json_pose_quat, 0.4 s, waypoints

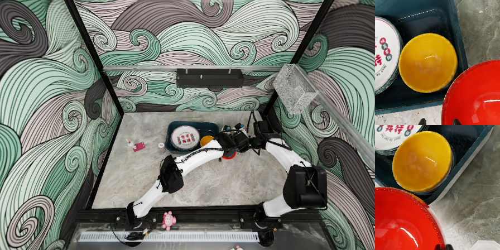R 352 -213 139, 37 56 -74, 57 -77 -29, 5. L 326 -112 169, 62 4 -79, -21 -95 -21, 25. Camera -125 53 884, 65 0 -76, 0 -100 0
{"right": {"position": [0.352, -0.213, 0.139], "rotation": [0.234, -0.900, -0.248, -0.270], "gripper": 0.005}, "left": {"position": [0.326, -0.112, 0.169], "rotation": [0.067, -0.935, 0.136, -0.320], "gripper": 0.025}}

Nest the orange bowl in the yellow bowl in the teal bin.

{"right": {"position": [0.351, -0.207, 0.144], "rotation": [0.255, -0.892, -0.254, -0.274], "gripper": 0.000}, "left": {"position": [0.323, -0.112, 0.175], "rotation": [0.070, -0.935, 0.137, -0.319], "gripper": 0.026}}
